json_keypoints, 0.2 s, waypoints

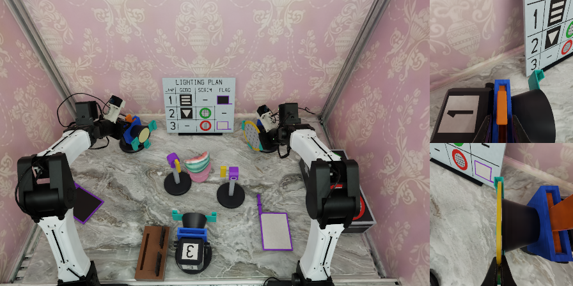R 506 -233 133, 56 32 -76, 49 -87 -1, 4. L 568 292 149, 74 -39 -55, -48 -88 -1, 22. Camera -127 -39 879, 63 -1 -77, -1 -100 1
{"right": {"points": [438.8, -272.1, 224.7, 500.6, -222.8, 133.5, 512.1, -243.4, 133.3]}, "left": {"points": [479.8, 338.7, 215.3, 558.3, 273.3, 149.0, 578.3, 310.4, 149.5]}}

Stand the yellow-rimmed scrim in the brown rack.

{"right": {"points": [446.4, -266.5, 226.5, 511.3, -218.6, 137.1, 521.1, -236.0, 137.1]}, "left": {"points": [473.9, 339.1, 240.7, 555.6, 271.3, 180.8, 575.9, 308.3, 181.6]}}
